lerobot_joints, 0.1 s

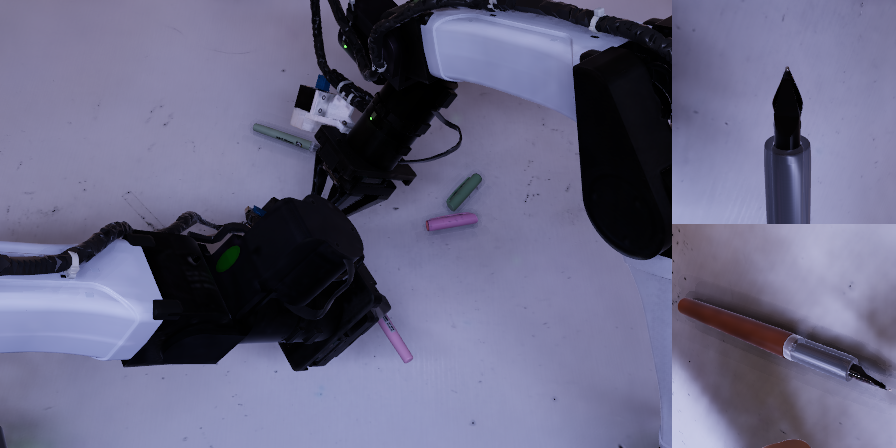R joints 33 129 100 -61 -39 3, 299 21 66, -34 53 -78, 39 -67 -63, 17. L joints -63 85 41 -5 -3 -92, 179 -27 87, 34 -57 -75, 37 -65 67, 10. Camera -109 1 695, 53 1 -85, 2 -100 0
{"right_j1.pos": 33.1, "right_j2.pos": 128.5, "right_j3.pos": 100.0, "right_j4.pos": -61.0, "right_j5.pos": -38.5, "right_j6.pos": 2.7, "right_grip.pos": 18, "left_j1.pos": -63.1, "left_j2.pos": 84.7, "left_j3.pos": 41.5, "left_j4.pos": -5.0, "left_j5.pos": -2.6, "left_j6.pos": -92.2, "left_grip.pos": 11}

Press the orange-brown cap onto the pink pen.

{"right_j1.pos": 32.9, "right_j2.pos": 125.7, "right_j3.pos": 98.1, "right_j4.pos": -59.5, "right_j5.pos": -41.1, "right_j6.pos": 4.2, "right_grip.pos": 1, "left_j1.pos": -61.4, "left_j2.pos": 86.3, "left_j3.pos": 41.6, "left_j4.pos": -3.2, "left_j5.pos": -1.6, "left_j6.pos": -91.0, "left_grip.pos": 0}
